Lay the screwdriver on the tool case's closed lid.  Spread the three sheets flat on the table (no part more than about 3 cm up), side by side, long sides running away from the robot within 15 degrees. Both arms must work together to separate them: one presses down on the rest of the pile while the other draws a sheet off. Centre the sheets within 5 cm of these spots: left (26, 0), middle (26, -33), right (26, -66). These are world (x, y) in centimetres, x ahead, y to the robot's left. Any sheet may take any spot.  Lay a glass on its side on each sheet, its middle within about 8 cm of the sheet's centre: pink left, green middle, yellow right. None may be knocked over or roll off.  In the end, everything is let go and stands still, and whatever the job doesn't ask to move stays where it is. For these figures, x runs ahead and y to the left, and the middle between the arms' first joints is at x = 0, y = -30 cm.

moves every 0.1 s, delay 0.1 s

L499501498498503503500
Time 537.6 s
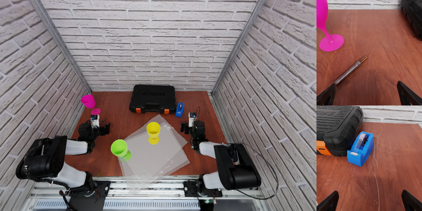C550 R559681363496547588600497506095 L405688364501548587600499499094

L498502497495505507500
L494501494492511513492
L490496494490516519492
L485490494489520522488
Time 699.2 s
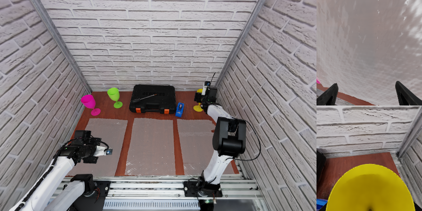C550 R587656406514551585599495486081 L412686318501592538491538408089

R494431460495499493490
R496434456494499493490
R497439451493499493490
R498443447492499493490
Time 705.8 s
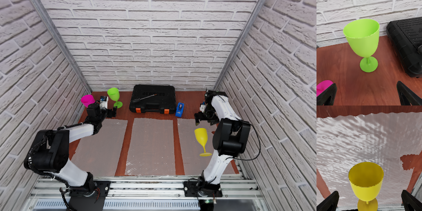C550 R581672352503600493600497498094 L417667393507535593600503492093

L499489517508496493500
L499495509503498501500
L499494506502499502500
R500502499 L499493506503499502500
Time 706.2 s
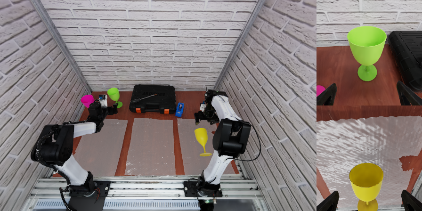C550 R581672352503600494600497498094 L417668395506533594600499494093

R500502499 L500493506503499502500
R500502499 L500493506503499502500
R500502499 L500493506503499502500
R500502499 L500493506503499501500
R500502499 L500493505
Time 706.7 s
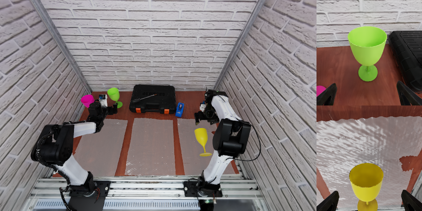C550 R581672352503600494600497498094 L417668395505533594600499494093

R500502499 L501494504
R500501499 L501495502
L501496502
L500498501
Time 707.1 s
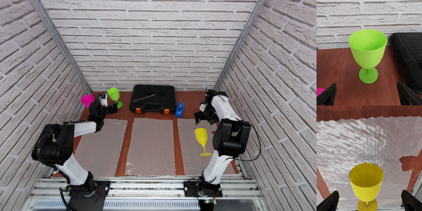C550 R581672352503600494600497498094 L417666396505531595600500495093

hold
hold
hold
L501502506
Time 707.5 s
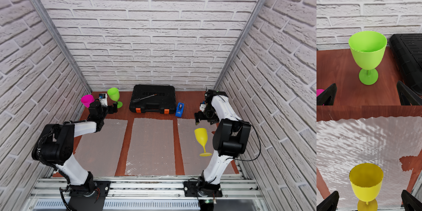C550 R581672352503600494600497498094 L417666397505531595600500495093

L501503513499500500500
L503506525
L504508533
L504511536
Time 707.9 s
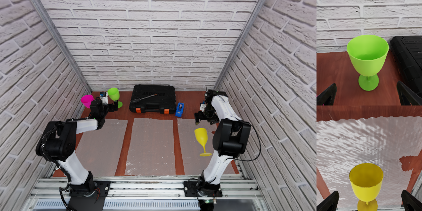C550 R581672352503600494600497498094 L418666402505529596600500495093

L503513536498500500500
L501515532
L501516530498500500500
L501515521
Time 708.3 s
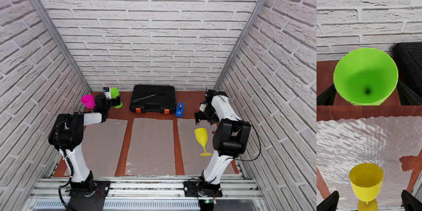C550 R581672352503600494600497498094 L419668417505527596600500495093

L501514514
L501511506497500500500
L501509502
L500509499497500500500
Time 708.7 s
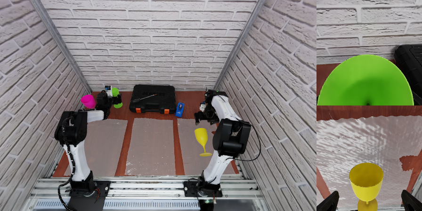C550 R581672352503600494600497498094 L419669421505526596600500495093

L500508498497500500500
L500508498497500500474
L500507499497500500475
L500507499497500500486
